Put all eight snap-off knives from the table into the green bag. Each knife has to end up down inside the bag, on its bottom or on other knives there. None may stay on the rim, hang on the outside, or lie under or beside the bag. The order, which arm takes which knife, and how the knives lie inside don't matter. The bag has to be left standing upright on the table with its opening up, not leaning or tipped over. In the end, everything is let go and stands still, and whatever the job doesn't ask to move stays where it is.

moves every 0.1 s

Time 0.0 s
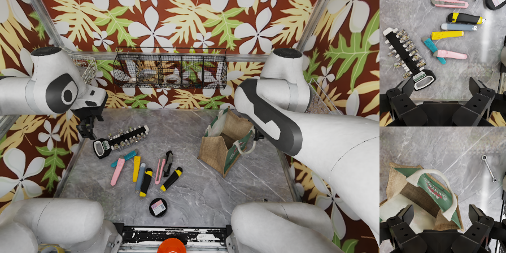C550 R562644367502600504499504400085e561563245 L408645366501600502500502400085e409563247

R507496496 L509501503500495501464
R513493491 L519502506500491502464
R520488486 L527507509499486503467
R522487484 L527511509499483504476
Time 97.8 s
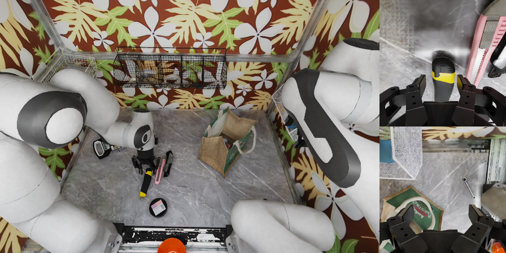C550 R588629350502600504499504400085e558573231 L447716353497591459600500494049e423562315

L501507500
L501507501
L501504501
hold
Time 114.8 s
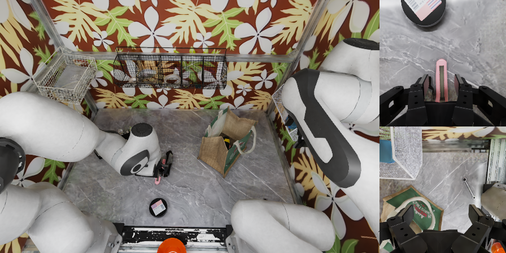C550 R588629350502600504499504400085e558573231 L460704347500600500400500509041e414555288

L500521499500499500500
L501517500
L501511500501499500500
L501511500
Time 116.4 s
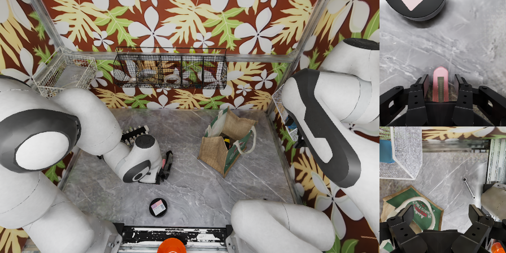C550 R588629350502600504499504400085e558573231 L460719347500600500400500508041e426559305

hold
hold
L501500499500500500460
L501500499500500500460
L500500499500500500462
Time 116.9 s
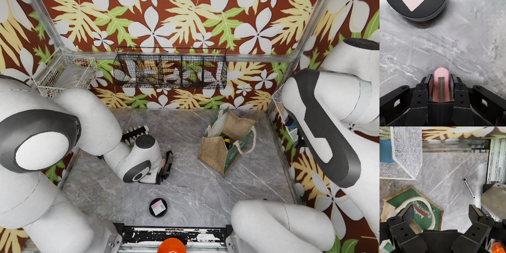C550 R588629350502600504499504400085e558573231 L461719347500600501400500508026e426559305

L500500500500500500471
L500500500500500500477
L500500500500500500477
L500500500500500500477
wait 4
L499490499
L498479499
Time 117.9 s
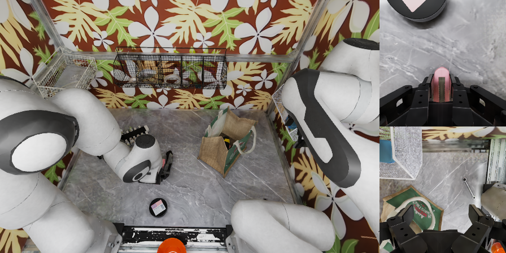C550 R588629350502600504499504400085e558573231 L460717346500600501400500508023e423559301

L495459497500496500490
L493449496499492500490
L494448495498487499490
L497454496498483499490
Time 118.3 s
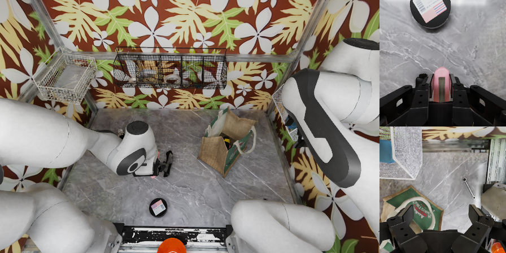C550 R588629350502600504499504400085e558573231 L458697345501600499400500492023e408555279

L499460497498482499490
L500461499499481499490
L502463501499481499490
L504466501499482499490
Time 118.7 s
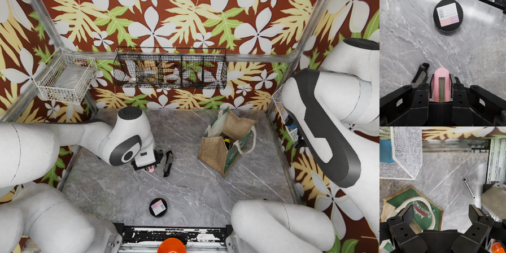C550 R588629350502600504499504400085e558573231 L458681346503600498407502463023e399557263

L507469503498482499490
L509470504499482499490
L512472506499482499490
L515474507499482499490
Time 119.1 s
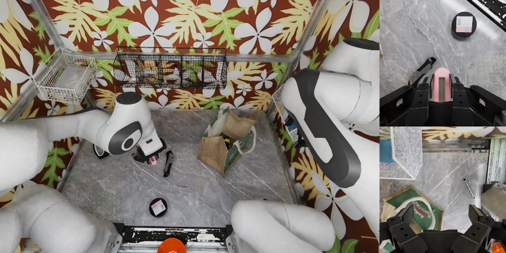C550 R588629350502600504499504400085e558573231 L463669348505600498421503439023e398559258

L517478509499481498490
L519481510499481498490
L521485511499482499490
L522486511499482499490
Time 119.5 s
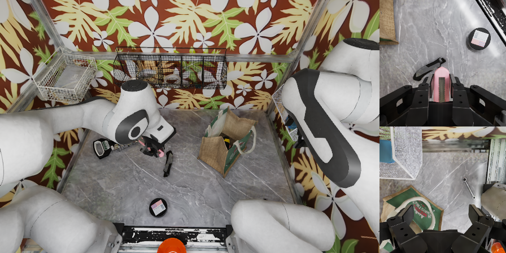C550 R588629350502600504499504400085e558573231 L470661352508600499442504419023e402558260

L523488513499482498490
L522491512500482498490
L523493513500481499490
L524493513500481499490
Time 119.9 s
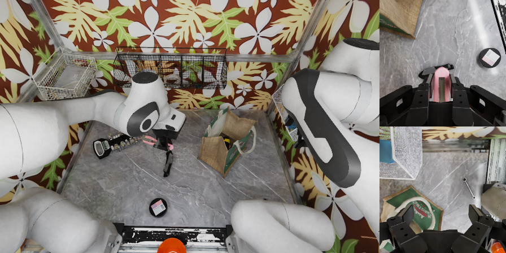C550 R588629350502600504499504400085e558573231 L480658358510600501468504405023e407557265

L524494514500482498490
L524494514501482498490
L524496513501482498490
L524496513501482499490
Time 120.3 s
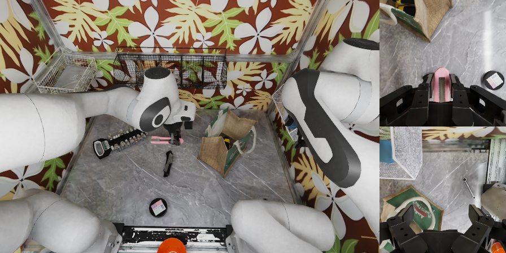C550 R588629350502600504499504400085e558573231 L489655363512599505495506400023e413556270

L523496514501481499490
L523496514501481499490
L523496514501482499490
L524496515501482499490
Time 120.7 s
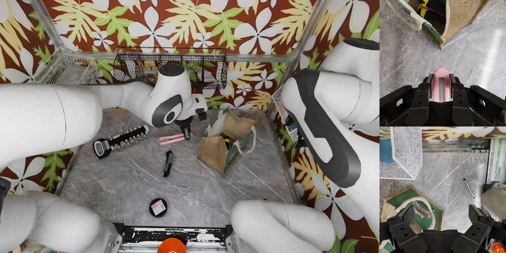C550 R588629350502600504499504400085e558573231 L499654369511599510524506403023e417555277

L525496515501482499490
L524496515501482499490
L524495515501481499490
L525495515502481499490
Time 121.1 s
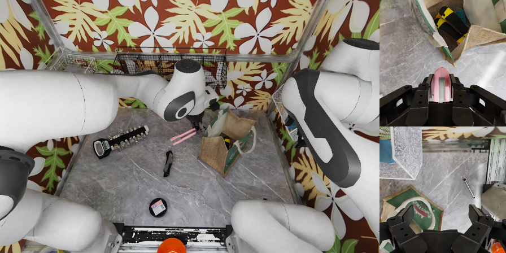C550 R588629350502600504499504400085e558573231 L508652375510599514551507414023e421556286

L526494515502482500490
L526494514501482500490
L525493516501482500490
L526492516502482500490
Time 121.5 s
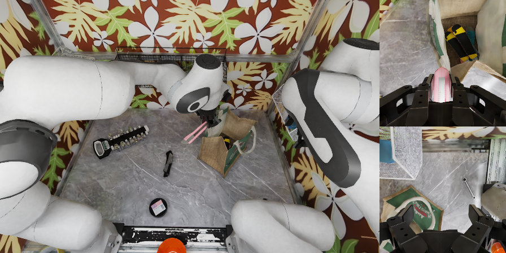C550 R588629350502600504499504400085e558573231 L519650382506598519573508432023e425558298

L527491516502481500490
L529490515501481500490
L529489517501482500490
L529488517501483500490
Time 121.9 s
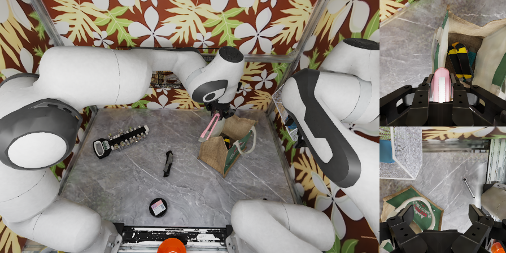C550 R588629350502600504499504400085e558573231 L530646389501598522589509456023e431563311

L529486516502484501490
L528484515501485501490
L518490509501491501490
L512492508500494500490
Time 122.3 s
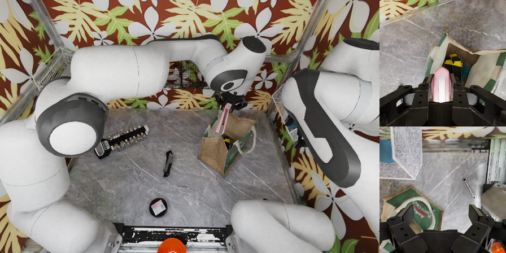C550 R588629350502600504499504400085e558573231 L540642394496597523596510473023e439570319

L511492507500493500490
L514490507500494500490
L513492505500496501490
L509494505500497500490
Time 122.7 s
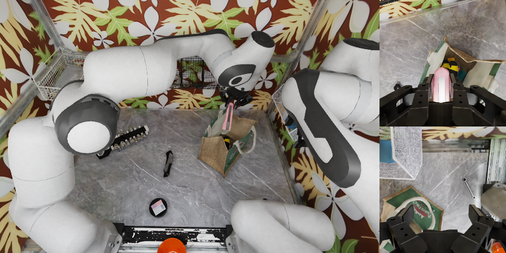C550 R588629350502600504499504400085e558573231 L544639397494597523598510481023e443574323

L509492505500497500490
L513490506
L516488507
L511492505
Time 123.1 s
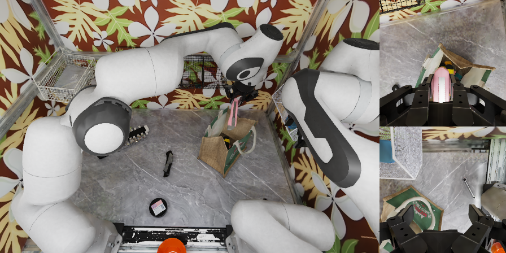C550 R588629350502600504499504400085e558573231 L549636399494597523598510483023e448578325

L503497502
hold
L500498498
L501499498
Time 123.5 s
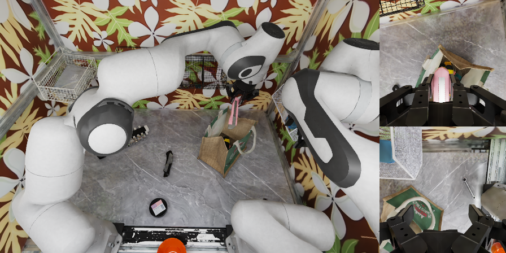C550 R588629350502600504499504400085e558573231 L549635400494597523598510483023e449579325

hold
hold
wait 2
L500509501504499499490
L500517501509499499490
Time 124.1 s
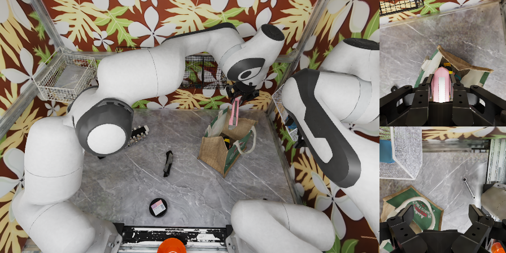C550 R588629350502600504499504400085e558573231 L550637400494596526598510484023e448578324

L499528500513499498490
L499530499514499498490
L498532500508500499490
L498533500
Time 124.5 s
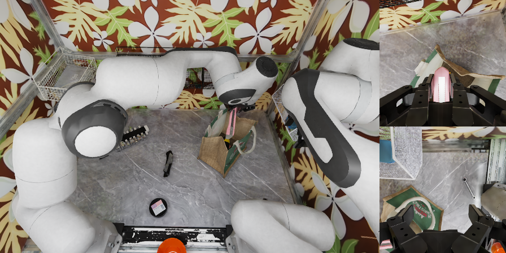C550 R588629350502600504499504400085e558573231 L549650399496592539598510486023e446575322

L500531502
L500532502
L501532499
L501532500
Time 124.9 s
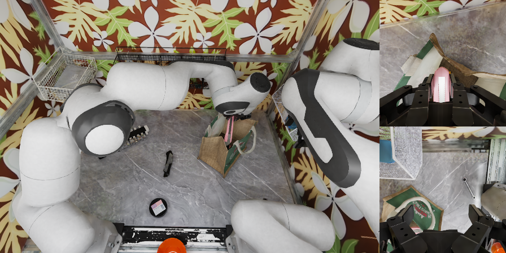C550 R588629350502600504499504400085e558573231 L549664400496592539598510486023e447577324

L500531501
L500532501
L500532500
L501531500
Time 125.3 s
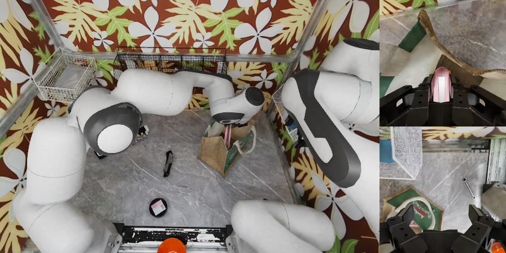C550 R588629350502600504499504400085e558573231 L549678400496592539598510486023e450581327

L501518500
L501512501
L500512501
L501517500
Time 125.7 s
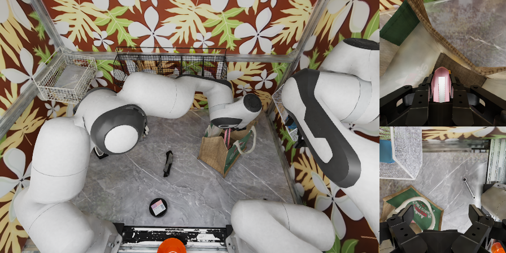C550 R588629350502600504499504400085e558573231 L549685400496592539598510486023e451583328

L501516499
L501509500
L500508500
L500510500
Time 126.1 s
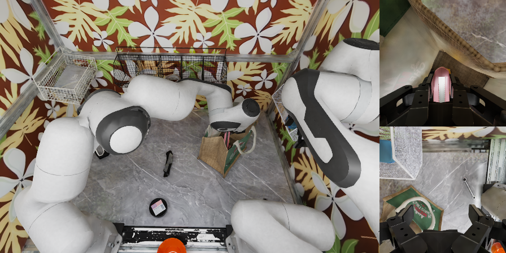C550 R588629350502600504499504400085e558573231 L549690400496592539598510486023e453585329

L500510501
L501507501
L501507500
L501508500
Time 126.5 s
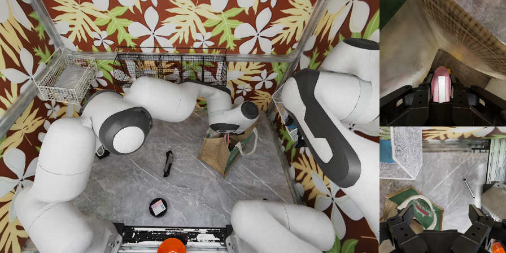C550 R588629350502600504499504400085e558573231 L549693400496592539598510486023e453586330

L500508500
L500506500
L501502500500500500514
L501500499500500500511
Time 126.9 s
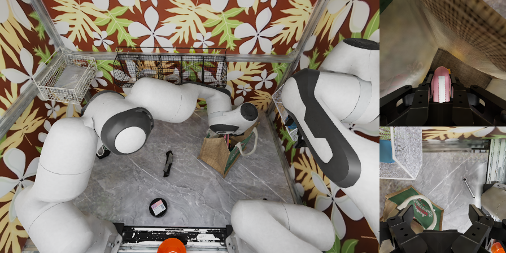C550 R588629350502600504499504400085e558573231 L549694400496592539598510486026e454587330

L501500500500500500511
L500500500500500500505
hold
hold
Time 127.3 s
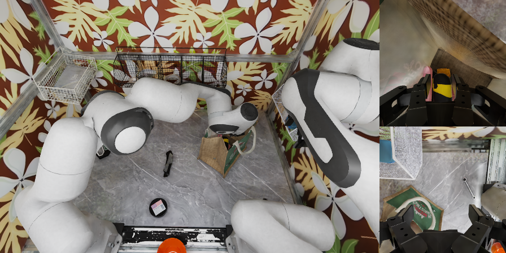C550 R588629350502600504499504400085e558573231 L549694400496592539598510486034e454587330

hold
hold
hold
hold
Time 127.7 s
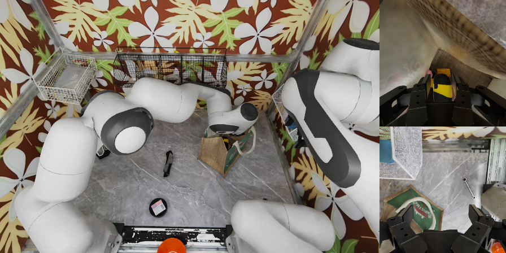C550 R588629350502600504499504400085e558573231 L549694400496592539598510486034e454587330

L500490500
L500479500
L500460499
L499451498
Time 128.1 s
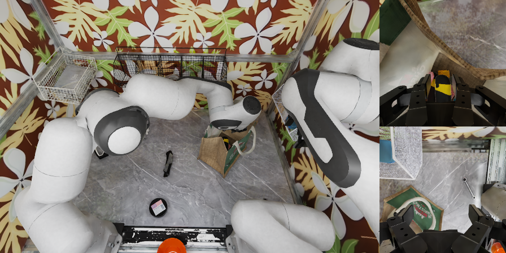C550 R588629350502600504499504400085e558573231 L550683400497592540598510486034e452583327

L498452499
L498458499
L498456499
L497448498
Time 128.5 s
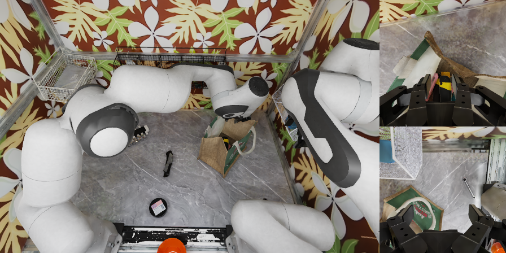C550 R588629350502600504499504400085e558573231 L549663400497592540598510486034e448577323

L492444497498499500500
L488447496496499500500
L479460494493499501500
L472470492492498501500
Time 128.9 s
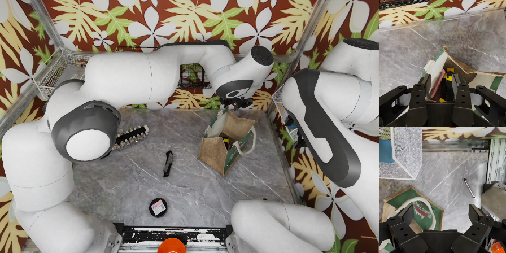C550 R588629350502600504499504400085e558573231 L543643398495594533599509487034e442570317

L468486490493498500500
L467495490493499500500
L466504489493499500517
L468505490493498500517
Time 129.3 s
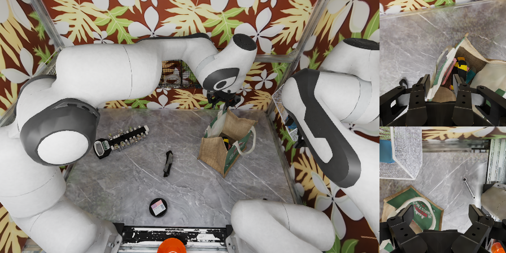C550 R588629350502600504499504400085e558573231 L530641395494597523599508489041e435565313

L468510490492498500515
L469512489492499500507
L469514491492498499500
L470515491492498499500
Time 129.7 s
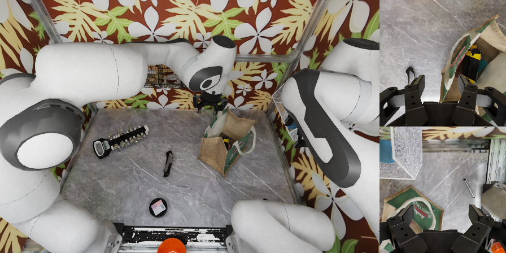C550 R588629350502600504499504400085e558573231 L517646391494599511599507491052e430562309

L472517491492498499500
L472518491492498500500
L473519491492498499500
L473520491491498499500
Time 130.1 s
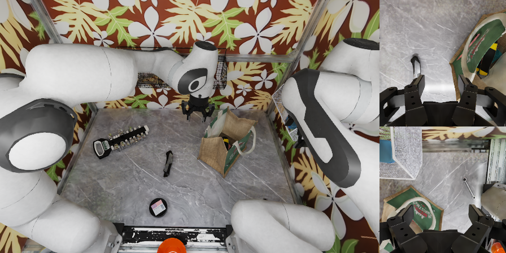C550 R588629350502600504499504400085e558573231 L505654387495600498600505494052e426560307

L474521492491498499500
L476522493492497499500
L477522492492497499500
L477523492492498499500
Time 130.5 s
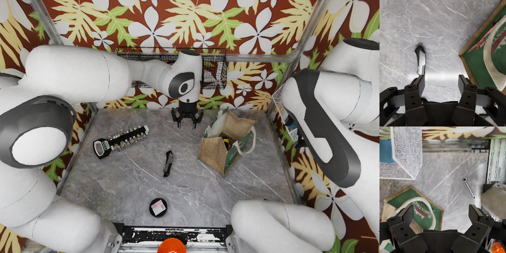C550 R588629350502600504499504400085e558573231 L495663384496599485600504497052e425560308

L478524493492498499500
L479525494492498499500
L480527495493498499500
L481527495493497499500
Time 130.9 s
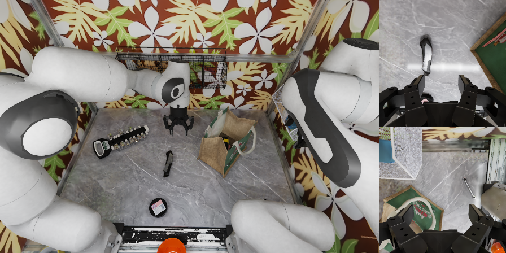C550 R588629350502600504499504400085e558573231 L486674382498596473600502501052e423561311

L482528494493498498500
L483528495494498498500
L483529495495498499500
L484529495495498499500
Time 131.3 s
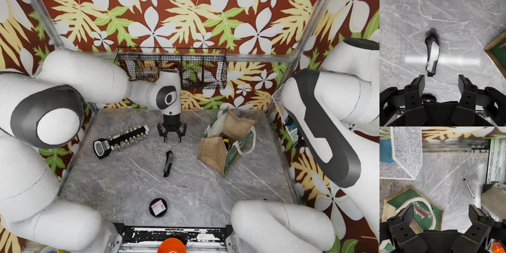C550 R588629350502600504499504400085e558573231 L479686380501593464600501504052e423563317

L488525496495499499500
L490521498496499499500
L494514498
L496511499
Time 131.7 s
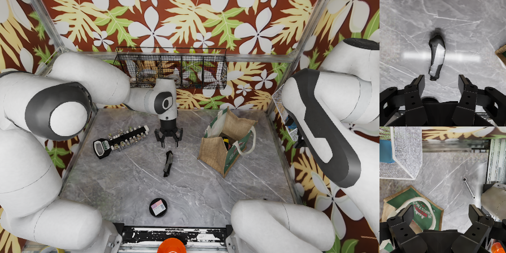C550 R588629350502600504499504400085e558573231 L475694379502592460600500505052e423566322

L496510498
L495511499
L496508499
L497506500
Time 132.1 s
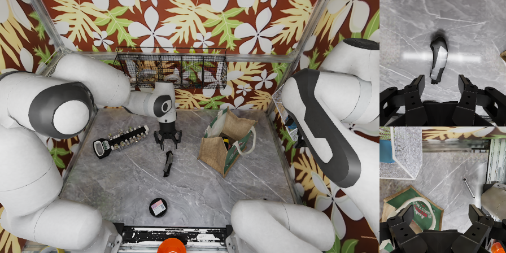C550 R588629350502600504499504400085e558573231 L474698378502592460600500505052e423566323

L498506499
L497508499
L497508499
L497507500
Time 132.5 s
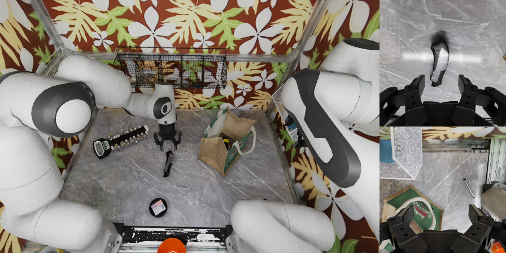C550 R588629350502600504499504400085e558573231 L474700378502592460600500505052e423567324

L498507500
L498506500
L498503500
hold
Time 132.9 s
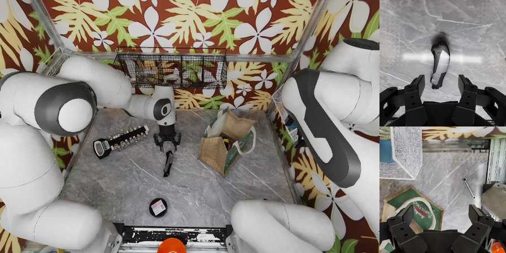C550 R588629350502600504499504400085e558573231 L473702378502592460600500505052e423568325

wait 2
L499508500499499500500
L499517501499497500500
L500521502499497500500
L501517502500498500500
